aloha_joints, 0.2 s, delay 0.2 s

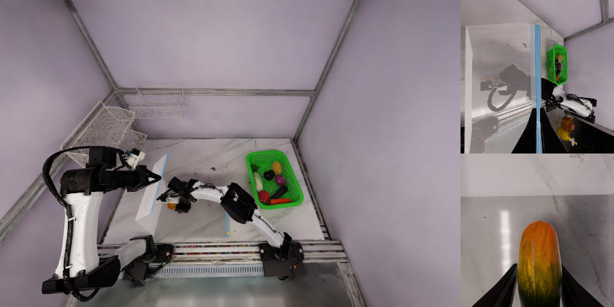R joints 62 138 111 -40 -12 -25, 220 202 22, -3 41 -91, 100 0 -3, 56. L joints 6 64 91 -89 40 -15, 205 219 351, 42 -60 -68, 2 -75 67, 3. Camera -122 -47 911, 63 -3 -78, -2 -100 2
[0.106, 1.118, 1.583, -1.549, 0.700, -0.261, 0.03, 1.078, 2.413, 1.933, -0.703, -0.215, -0.439, 0.61]

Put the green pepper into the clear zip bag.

[0.101, 1.110, 1.583, -1.552, 0.699, -0.259, 0.00, 1.075, 2.386, 1.923, -0.688, -0.213, -0.443, 0.59]
